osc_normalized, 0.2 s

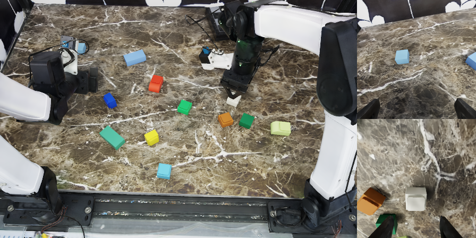R 330 -146 65, 1 0 -100, 89 -46 1, 56. L 382 303 70, 89 2 -45, -5 -99 -16, 93. Camera -152 -1 689, 52 2 -86, 3 -100 0

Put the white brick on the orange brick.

[0.003, 0.002, -0.013, 0.004, -0.004, 0.001, -0.19, 0.000, 0.000, 0.000, 0.000, 0.000, 0.000, -1.00]
